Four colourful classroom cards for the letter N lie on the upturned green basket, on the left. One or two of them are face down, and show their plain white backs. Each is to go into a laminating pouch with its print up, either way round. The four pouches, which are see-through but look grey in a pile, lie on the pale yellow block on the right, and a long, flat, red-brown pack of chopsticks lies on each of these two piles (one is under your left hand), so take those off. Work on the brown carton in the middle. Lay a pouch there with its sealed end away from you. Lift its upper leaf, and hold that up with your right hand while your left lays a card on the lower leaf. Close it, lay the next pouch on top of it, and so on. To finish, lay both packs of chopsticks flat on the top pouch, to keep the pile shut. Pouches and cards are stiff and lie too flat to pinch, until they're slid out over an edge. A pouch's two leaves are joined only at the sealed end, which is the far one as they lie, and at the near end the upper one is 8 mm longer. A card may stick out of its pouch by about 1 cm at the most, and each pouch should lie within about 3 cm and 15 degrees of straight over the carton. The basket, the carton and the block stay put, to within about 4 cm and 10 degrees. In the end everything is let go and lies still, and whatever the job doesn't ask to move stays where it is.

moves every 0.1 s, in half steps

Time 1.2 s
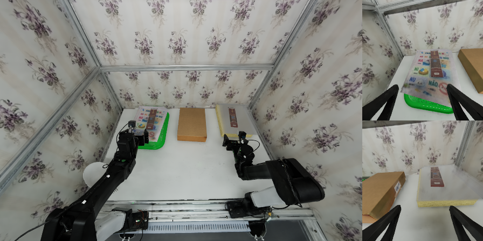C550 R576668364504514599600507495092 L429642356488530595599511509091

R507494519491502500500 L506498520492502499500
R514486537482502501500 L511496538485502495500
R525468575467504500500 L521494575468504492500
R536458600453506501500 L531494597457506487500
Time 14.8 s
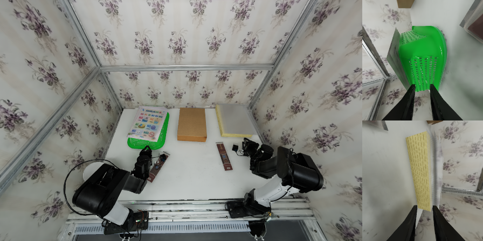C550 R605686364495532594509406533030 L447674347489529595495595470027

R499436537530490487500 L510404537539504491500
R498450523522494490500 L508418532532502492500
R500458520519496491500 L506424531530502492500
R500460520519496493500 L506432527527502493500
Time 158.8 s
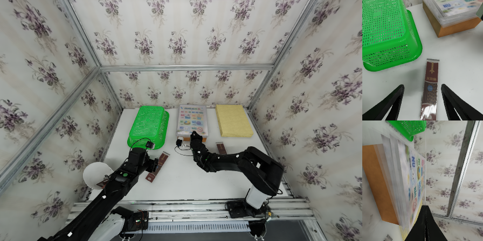C550 R518667367492518598501402518002 L452668329520571567595503468069

R495532491522498499499 L516482503508508488500
R495522491514498498499 L514484504507506490500
R495508491509498500499 L508484501505504494500
R495502491505498498499 L505486502506502496500
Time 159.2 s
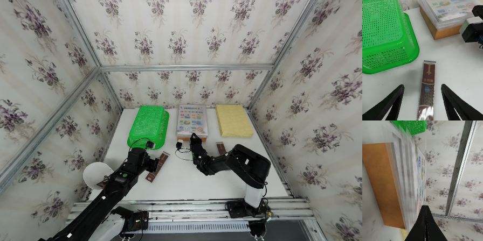C550 R518670367492512599500401512002 L454667329525570567594499466069

R495500491 L501492503
R497500492 L499496502
R497500492
R497500492
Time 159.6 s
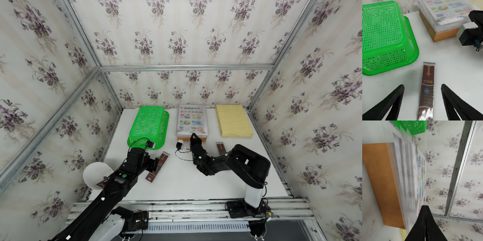C550 R518670366491512599499401512002 L454666330526568569594499466069

R497500492
R498500495
hold
hold
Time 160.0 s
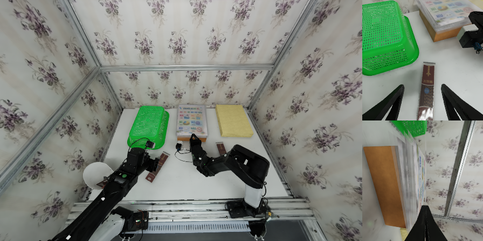C550 R517671366490511599499401511002 L454666330526568569594499466069

hold
hold
R502498501501502503514
R502498501501502503510
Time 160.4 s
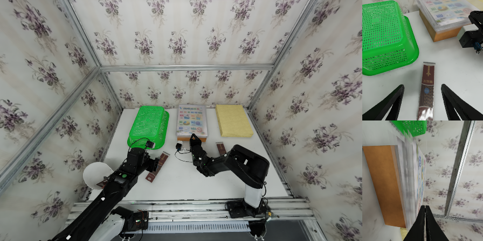C550 R518671366491511599499401511008 L454666330526568569594499466069

R502498501502502501507
hold
hold
hold
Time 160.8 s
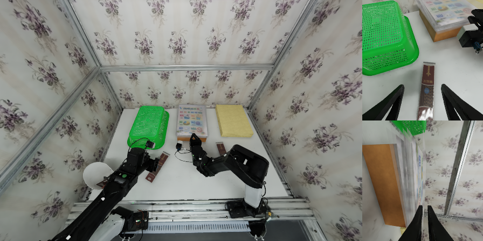C550 R518671366491510599499401510012 L454666330526568569594499466069

R499498502493500501500
R499498502484500502500
R499496502470500504500
R497484503460500506500
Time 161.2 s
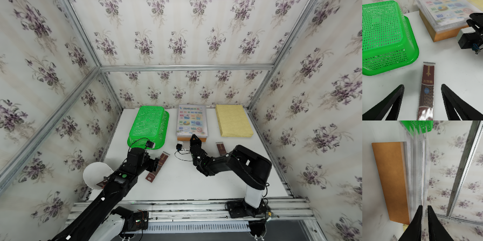C550 R518672365492519598498402519012 L454666330526568569594499466069

R494476504454498510500
R497490503447498507500
R505512498448498503500 L501510494497504501500
R511524494452498500500 L502520486497506501500
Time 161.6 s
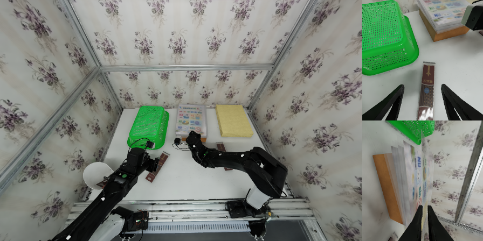C550 R516667366491533594503406534012 L454666329526568569594499466069

R512522474463498499504 L503538473495510502506
R508506462476498500500 L504548467494514504506
R509486451487502505508 L509548465495518502506
R510476449495504511506 L513546466497520501500
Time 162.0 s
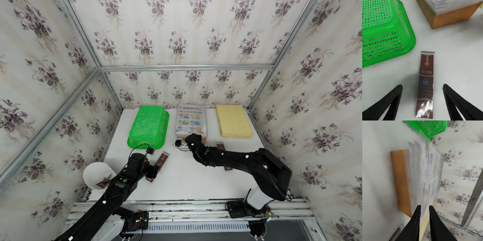C550 R517671361491546588501411546019 L453676323527573562592498462076

R556488444496522533514 L514534473500518500500
R606502445496542553512 L513524482502516501500
R639506444497558571517 L513506495504512500500
R647498452500566583512 L512496503507510499500
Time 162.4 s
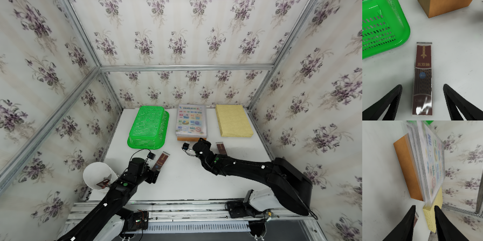C550 R529672351495546588528416546039 L454681319529575559591498458077

R641502454497568589517 L512490508507508499500
R634514451492568591511 L511492505505506498500
R623536446479564591516 L511492505505506498500
R610556440464558594511 L509494504505506498500
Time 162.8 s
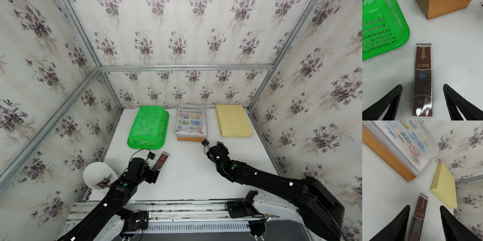C550 R549673345504548588574439530060 L454681320530574560590499457077

R600574433454550598517 L509494504503504499500
R592584427448546600512 L506496501
R567580429452534586512 L504498502
R542570436458524573506
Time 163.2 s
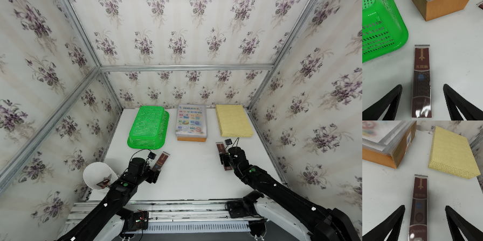C550 R566681338503563577598482512078 L455680320531573560589499455077

R506548452469508550500
R489530466479500532500
R482516477487496518500
R489510482491496511500
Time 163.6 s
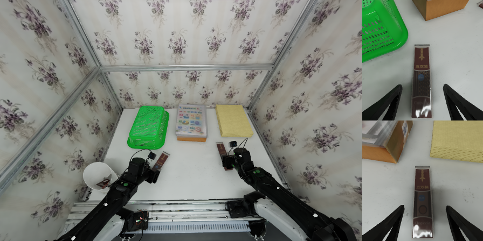C550 R566684334495569572600497510079 L455681320531574560589499455077

R494508484492498507500 L501496503
R495506487493498506500 L501494503
R496504489496498505500 L501494503
R499504493 L501496503
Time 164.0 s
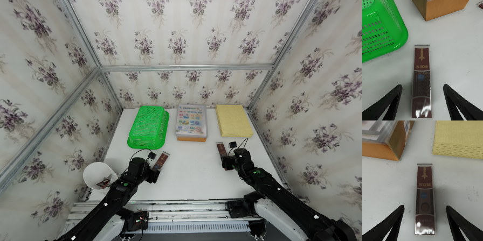C550 R565685333492571570599500511079 L455680320531574560589499455077

R502502496
hold
hold
hold
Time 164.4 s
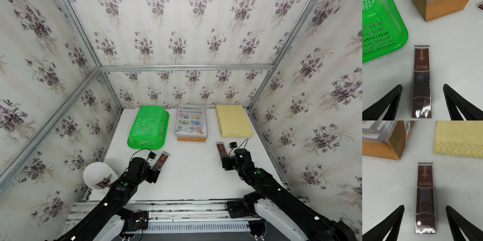C550 R565685332492571570599501511079 L455680320531573560589499455077

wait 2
R501508512 L501508507
R500516520 L503518512500500500500
R501530538503502499500 L509532524503502499500
R497536551 L512542532
